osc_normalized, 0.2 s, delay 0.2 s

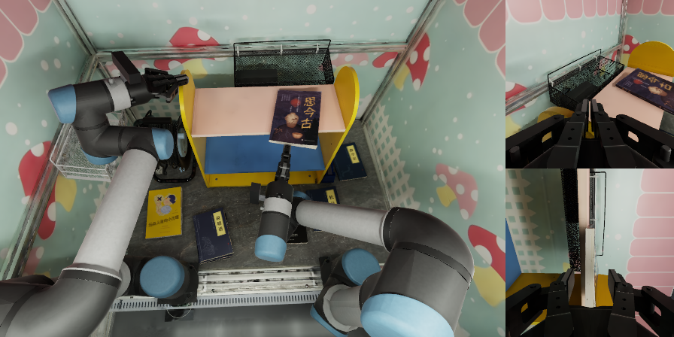R 300 -78 413, 97 -24 1, -1 0 100, 40. L 465 213 555, 56 -77 -29, -81 -58 -1, 4. Camera -103 46 1075, 48 -3 -88, -4 -100 1

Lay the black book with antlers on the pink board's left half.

[-0.001, 0.007, -0.006, 0.002, 0.006, 0.008, 0.05, 0.000, 0.000, 0.000, 0.000, 0.000, 0.000, 0.91]
